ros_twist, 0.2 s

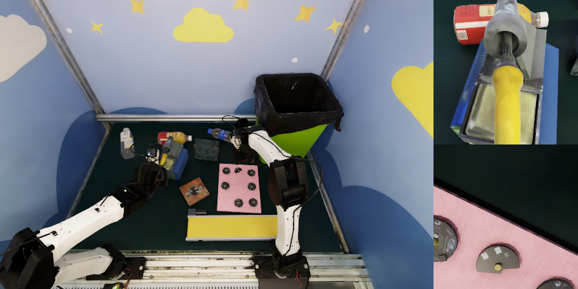R 428 -183 94, 19 6 -98, 40 -91 2, 51. L 335 170 173, 86 -5 -50, -7 -100 -2, 14. Camera -121 -53 879, 64 -2 -77, -1 -100 1

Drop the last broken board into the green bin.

right_twist: {linear: {x: -0.001, y: 0.000, z: 0.004}, angular: {x: -0.02, y: 0.00, z: 0.00}}
right_gripper: {position: 0.052}
left_twist: {linear: {x: 0.000, y: -0.002, z: 0.003}, angular: {x: 0.00, y: 0.00, z: 0.00}}
left_gripper: {position: 0.000}
